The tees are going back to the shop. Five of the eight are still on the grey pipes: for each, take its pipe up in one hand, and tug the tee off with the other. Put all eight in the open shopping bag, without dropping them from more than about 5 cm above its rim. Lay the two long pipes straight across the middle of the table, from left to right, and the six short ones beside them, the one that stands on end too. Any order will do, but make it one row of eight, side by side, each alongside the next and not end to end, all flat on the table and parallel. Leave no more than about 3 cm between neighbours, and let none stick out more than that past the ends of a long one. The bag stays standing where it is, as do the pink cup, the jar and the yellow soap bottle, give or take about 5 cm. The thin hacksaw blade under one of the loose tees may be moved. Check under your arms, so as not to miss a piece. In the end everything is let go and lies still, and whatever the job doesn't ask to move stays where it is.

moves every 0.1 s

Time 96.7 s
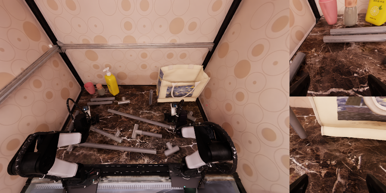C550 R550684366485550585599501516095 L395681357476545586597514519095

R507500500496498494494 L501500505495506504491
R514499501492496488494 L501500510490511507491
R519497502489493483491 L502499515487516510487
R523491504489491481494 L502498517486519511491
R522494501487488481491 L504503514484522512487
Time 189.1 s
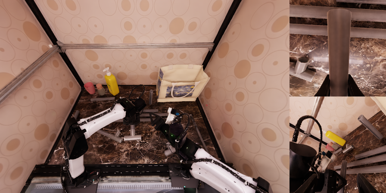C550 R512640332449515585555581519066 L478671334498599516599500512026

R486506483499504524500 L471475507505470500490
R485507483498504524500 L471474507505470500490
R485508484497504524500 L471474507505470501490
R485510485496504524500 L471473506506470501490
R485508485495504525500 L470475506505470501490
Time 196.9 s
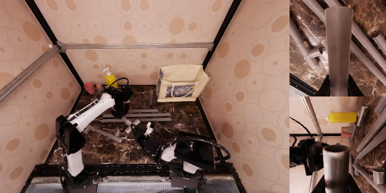C550 R479659324439502580500600498032 L461662340494600507568499574026

L497500503
L496500504
L496500504
R509499493 L487495513504498503490
R519498488 L477491523506497506490
R527497483500502499490 L468487531508496508490
R533497478 L457484541512495511490
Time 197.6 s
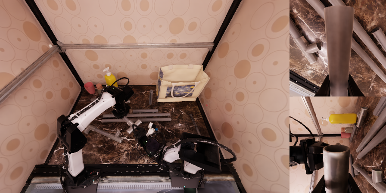C550 R482658323440502580501600498032 L464661339500600502568498574026

R526499481 L451486543514495514490
R527501482 L438486554519494520490
R522504487 L434489558521494523490
R520505489 L432490559522493524490
R517505491 L430492561523493525490
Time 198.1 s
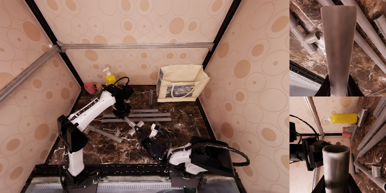C550 R486656320439501579500600498032 L468659336507600496569498573026

R516506492500503499490 L428493561524492526490
R516506492500503499490 L428492561524492526490
R516505493500503499490 L428492561524492526490
R516505493 L428492561524492526490
R516506493 L428492562524492526490
R516506493 L428492562524492526490
R516506493 L428492562524492526490
R516506493 L428492561524492526490
R516506493 L428492561524492526490
R516506493 L428492561524492526490
R500500500500500500490 L500500500500500500490
hold
L496500504
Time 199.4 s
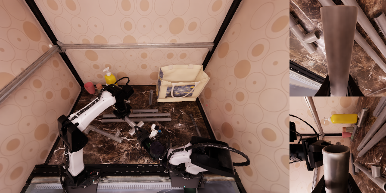C550 R486656320439502579500600498032 L468659336508600495569498572026

R502501500 L495500506
R502501500 L495500506
R509500495 L487498515504498503490
R515499490 L480496524506498505490
R522497485 L472494533509497507490
R525497481500501500490 L462493542512496510490
R520499484 L457495543514496513490
R520501485 L446496554518495517490
